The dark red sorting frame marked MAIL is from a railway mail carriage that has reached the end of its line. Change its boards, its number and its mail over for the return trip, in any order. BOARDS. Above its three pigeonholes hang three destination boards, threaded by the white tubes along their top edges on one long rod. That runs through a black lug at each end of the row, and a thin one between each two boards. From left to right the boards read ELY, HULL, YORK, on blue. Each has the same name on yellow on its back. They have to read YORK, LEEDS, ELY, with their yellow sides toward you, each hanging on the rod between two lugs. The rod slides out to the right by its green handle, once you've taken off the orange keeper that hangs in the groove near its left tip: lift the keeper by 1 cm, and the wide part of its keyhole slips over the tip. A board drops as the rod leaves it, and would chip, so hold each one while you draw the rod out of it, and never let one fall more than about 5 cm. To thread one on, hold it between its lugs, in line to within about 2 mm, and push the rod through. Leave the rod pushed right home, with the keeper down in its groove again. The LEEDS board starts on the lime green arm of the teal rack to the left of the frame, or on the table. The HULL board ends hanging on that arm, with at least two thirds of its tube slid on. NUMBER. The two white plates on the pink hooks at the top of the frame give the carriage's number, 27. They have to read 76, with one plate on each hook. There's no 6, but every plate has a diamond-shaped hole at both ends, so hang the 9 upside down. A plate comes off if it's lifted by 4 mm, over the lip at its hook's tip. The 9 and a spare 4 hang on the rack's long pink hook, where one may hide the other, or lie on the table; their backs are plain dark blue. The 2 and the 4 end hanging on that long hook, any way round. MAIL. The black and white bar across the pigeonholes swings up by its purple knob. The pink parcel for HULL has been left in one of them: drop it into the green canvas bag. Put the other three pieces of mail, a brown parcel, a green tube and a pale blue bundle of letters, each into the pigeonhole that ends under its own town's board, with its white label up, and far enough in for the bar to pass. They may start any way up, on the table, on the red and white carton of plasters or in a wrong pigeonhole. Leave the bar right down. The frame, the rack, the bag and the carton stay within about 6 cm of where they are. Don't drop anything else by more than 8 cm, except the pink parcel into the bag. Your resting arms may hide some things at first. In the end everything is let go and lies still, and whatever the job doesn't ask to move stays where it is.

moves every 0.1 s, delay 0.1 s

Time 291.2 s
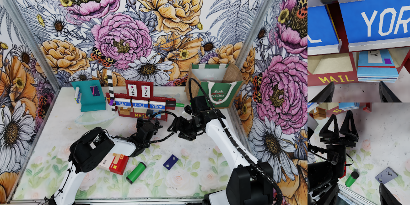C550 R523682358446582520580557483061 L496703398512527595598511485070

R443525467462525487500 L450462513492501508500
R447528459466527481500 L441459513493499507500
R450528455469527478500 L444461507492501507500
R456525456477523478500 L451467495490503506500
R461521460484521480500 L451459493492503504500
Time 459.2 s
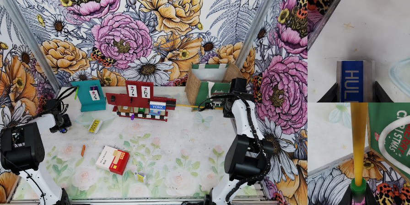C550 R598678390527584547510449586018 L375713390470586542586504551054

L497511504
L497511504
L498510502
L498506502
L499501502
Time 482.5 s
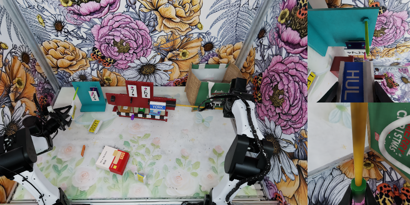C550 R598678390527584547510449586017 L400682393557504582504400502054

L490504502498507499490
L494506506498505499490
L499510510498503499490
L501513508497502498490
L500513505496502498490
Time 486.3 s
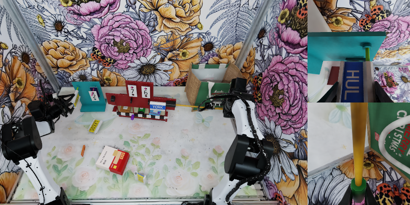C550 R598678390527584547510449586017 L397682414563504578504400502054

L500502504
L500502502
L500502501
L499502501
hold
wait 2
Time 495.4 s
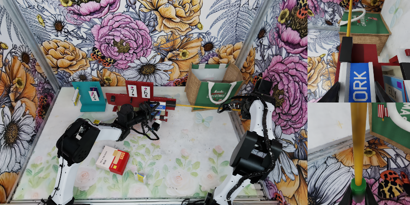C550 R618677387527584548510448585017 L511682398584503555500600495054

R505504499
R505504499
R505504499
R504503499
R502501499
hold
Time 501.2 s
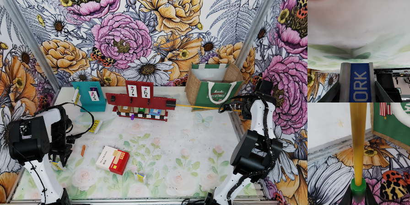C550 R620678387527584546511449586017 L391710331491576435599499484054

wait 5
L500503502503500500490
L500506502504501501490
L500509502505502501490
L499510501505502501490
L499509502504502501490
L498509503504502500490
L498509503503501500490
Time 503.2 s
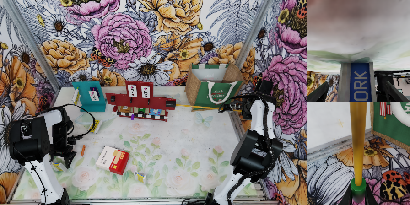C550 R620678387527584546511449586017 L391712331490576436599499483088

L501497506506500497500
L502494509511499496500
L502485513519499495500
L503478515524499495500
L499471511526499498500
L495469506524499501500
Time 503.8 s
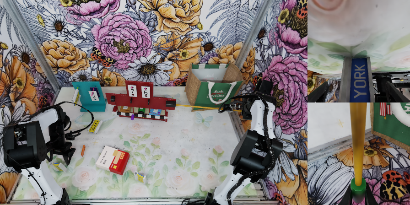C550 R620678387527584546511449586017 L392705334491587452599501483088

L497464504522503509505
L500459505521506516505
L507460506521508520500
L513463506520508522500
L518473509521506520500
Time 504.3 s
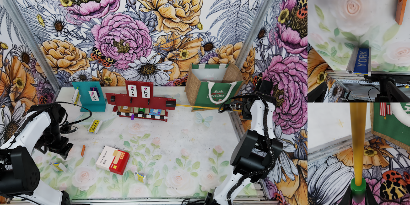C550 R620678387527584546511449586017 L395689336474595481595521476092

L522481513522503518500
L528490514523502514500
L532495516524501511500
L536497514526500507500
L538497512527500504500
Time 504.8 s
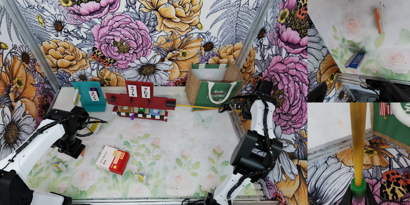C550 R620678387527584546511449586017 L408684337458591503587541471092

L539497508528500500500
L540497506529500498500
L541497503529500495500
L542496502529500492500
L541496498528500489500
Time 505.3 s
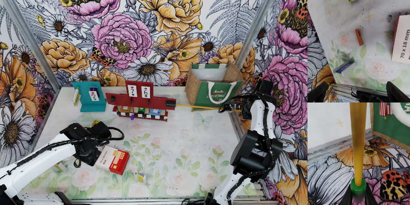C550 R620678387527584546511449586017 L426685334459586530583549473092

L540495496528500486500
L541494492526501483500
L542494490525502480500
L544495488523502476500
L546496487522503473500
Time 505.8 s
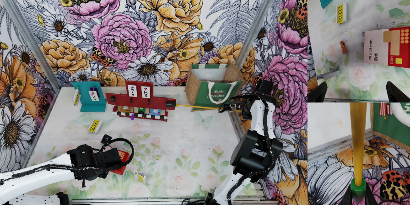C550 R620678387527584546511449586017 L443685326479579557587542474092

L551501486519503472500
L555505486517503472500
L559508485515503471500
L562511485513503471500
L561515483511503472500
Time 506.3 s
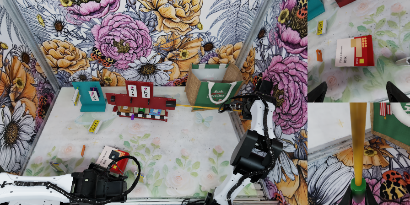C550 R620678387527584546511449586017 L461689315506572569592523468092

L559518482510503472500
L552517481508504475500
L547515481506504477500
L542510483505504479500
L539509485504504481500
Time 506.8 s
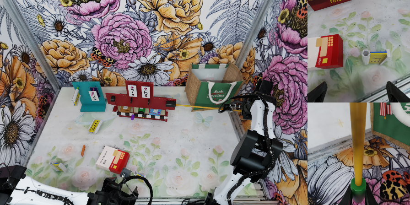C550 R620678387527584546511449586017 L477699306526565572591508459092

L528510498504502486500
L520512510504499490500
L512509516504498493500
L508506518504497495500
L508501513504498495500
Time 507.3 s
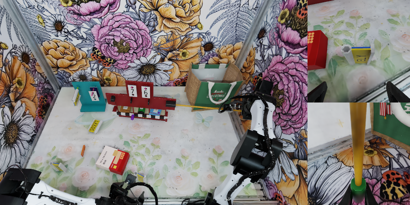C550 R620678387527584546511449586017 L482705306532562572591502458092

L508498509504499496500
L507498506503499496500
L505497507503499497500
L504497507503499497500
L504497507503499497500
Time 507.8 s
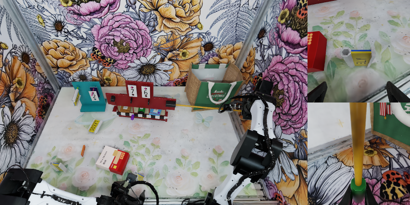C550 R620678387527584546511449586017 L483705307532562572591502458092

L504498505503499497500
L503498503502499498500
L502499502
hold
hold
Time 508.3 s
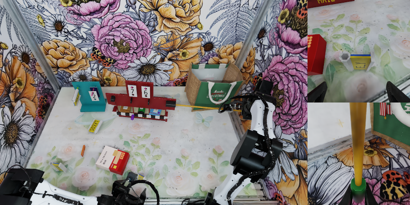C550 R620678387527584546511449586017 L484705308533559574591500459092

hold
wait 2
L509496506507500493500
L518491512514499485500
L517495515517499485500
L515497514517499486500
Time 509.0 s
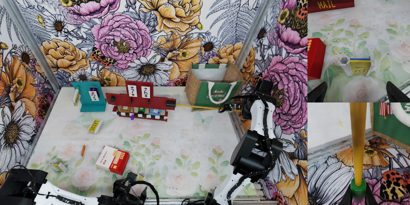C550 R620678387527584546511449586017 L485706311536550579591499459092

L514495513514499487500
L514493511513499488500
L515489511511499487500
L514489510511500487500
L508499509509501493500
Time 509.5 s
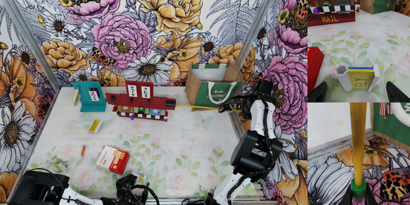C550 R620678387527584546511449586017 L487709315538534586591499459092

L503510508507502499500
L504506504504502499500
L506499501502501497500
L509492499500501495500
L507493498500501495500
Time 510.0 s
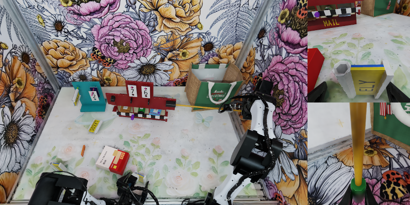C550 R620678387527584546511449586017 L486712318538528588591504459092

L507495498500501496500
L507495498499501496500
L505497498
L504498498
L504498498
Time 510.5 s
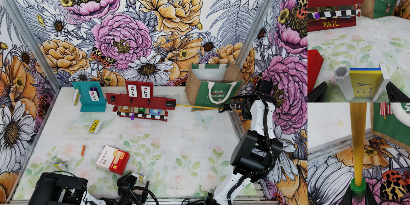C550 R620678387527584546511449586017 L487711318539527588591502459092

L504498498
L503499499
L502500499
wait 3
L501500499500501500460
L501500499500501500460
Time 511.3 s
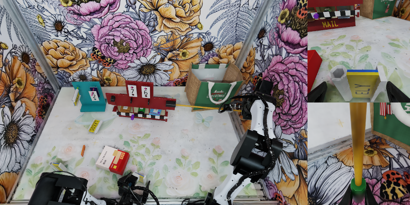C550 R620678387527584546511449586017 L488711318540527588591501459075

L500500499500500500469
L499500500500500500489
L499500500500500500490
L499500500500500501490
hold
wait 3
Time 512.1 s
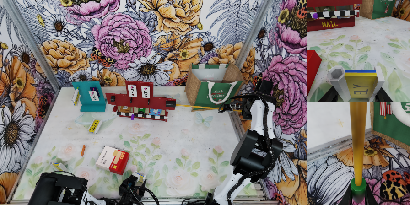C550 R620678387527584546511449586017 L488711318540527588591501458054

L495501499497500506490
L491502499494501512490
L494493498491501511490
L498487497488501509490
L502482500489501508490
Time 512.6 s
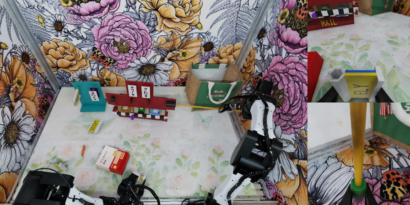C550 R620678387527584546511449586017 L488707316540535584590502456054

L502481503491501509490
L507483511498503515490
L513484516503505519490
L523475527512505522490
L532466534519505522490
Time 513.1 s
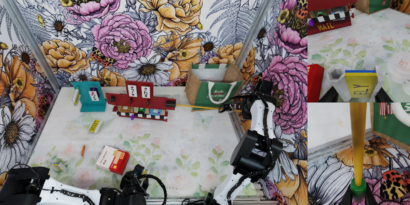C550 R620678387527584546511449586017 L493697319539542582589508454054

L537465544525504528490
L539464552529502532490
L534466562532498538490
L530466568533495541490
L520469573531492545490
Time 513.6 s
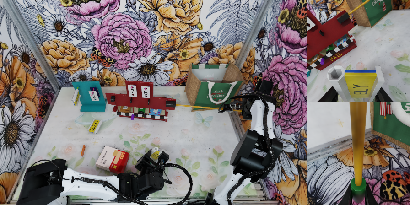C550 R620678387527584546511449586017 L507685337529530591576550459054

L513472574529489546490
L504476574525485546490
L498480574522483546490
L490493568516482544490
L484504562511482542490
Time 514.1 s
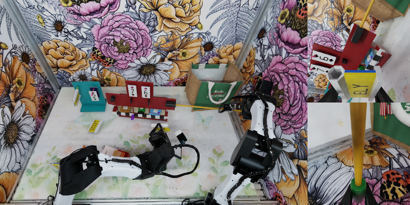C550 R620678387527584546511449586017 L512679370502508600532594492054

L485508551506485533490
L489508544504488526490
L493503537503492515490
L496500534503494508490
L498501526503496503490
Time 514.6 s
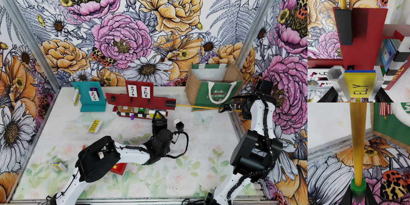C550 R620678387527584546511449586017 L508681386487501599501600499054

L499502520502498501490
L501505512
L501506508
L502507507
L502508506
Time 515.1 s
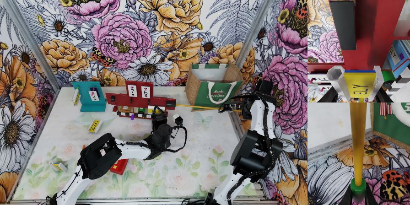C550 R620678387527584546511449586017 L507679391484500599499600500054

L502508506
L502509506
L501507505
L500504504
L500499502
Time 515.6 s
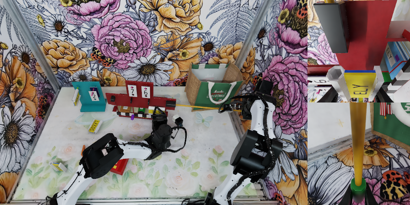C550 R620678387527584546511450586017 L507682392484500599498600500054

L501496501
L501498500
hold
hold
hold
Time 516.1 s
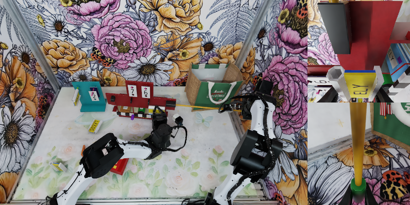C550 R620678387527584546511450586017 L507681392484499599500600501054

L501503504
L503504509
L502503513
L500502515
L499503511
L500503506
L501505501
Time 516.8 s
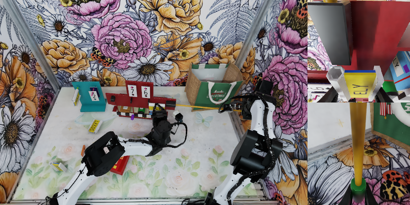C550 R620678387527584546511450586017 L507681397484498599502600502054

L501505500
L501505500
L501504500
L501503500
hold
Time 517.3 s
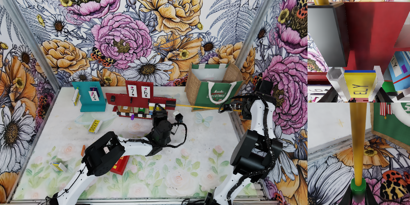C550 R620678387527584546511450586017 L508682397484499599500600501054

hold
hold
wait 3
L501501503
L502502507499501500490
L501501510
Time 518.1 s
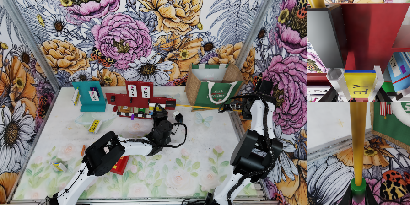C550 R620678387527584546511450586017 L508682397484499599499600501054

L499500511
L499501509
L499502505
L499503502
L499503501
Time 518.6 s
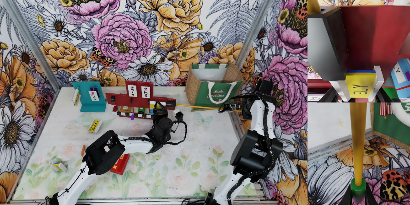C550 R620678387527584546511450586017 L508681400485500599499600500054

L498502501
L498502501
L498502501
L498502501
L498501501
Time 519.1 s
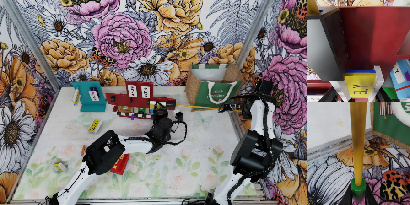C550 R620678387527584546511450586017 L508682400485500599499600500054

hold
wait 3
R494500501
R487500503
R482500503
R479498503
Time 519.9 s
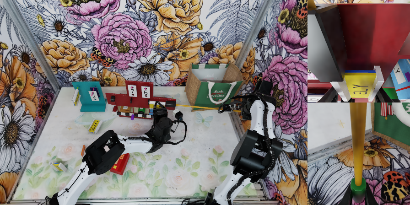C550 R618680387526585546512450586017 L508682401485500599499600500054

R478495503
R477493502
R472494504
R470495504502498501490
R475495503502498502490
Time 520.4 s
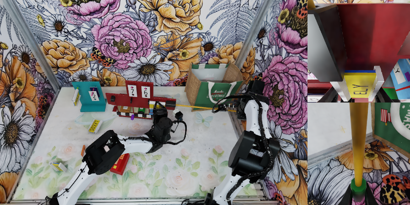C550 R614680388529584545511450586017 L508682400485500599499600500054

R480495503502498502490
R483496502502497503490
R486496502502498503490
R486495502502498503490
R486495502502497503490
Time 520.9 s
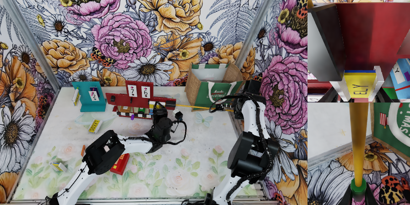C550 R612680388530584545511450586017 L508682400485500599499600500054

R486495502501498503490
R489496501501498502490
R495497500
R499496499
R499497499
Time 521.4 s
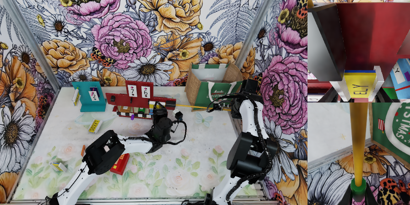C550 R608679388528584546511450586017 L508682400485500599499600500054

R499497500
hold
hold
R494499501501500501490
R488499502501501501490
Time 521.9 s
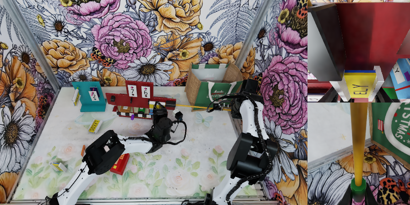C550 R608679388528584546511450586017 L508682400485500599499600500054

R481500502
R476501503
R477501502
R480501502500503499490
R481501502499502498490
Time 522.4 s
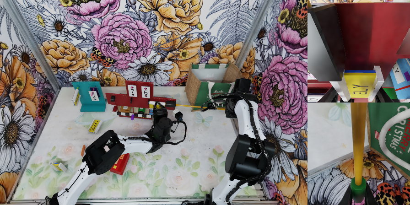C550 R599678389525585547511449585017 L508682400485500599499600500054

R482501503
R490501502500502497490
R498501501500502497490
R505500500500502496490
R506500500500502496490
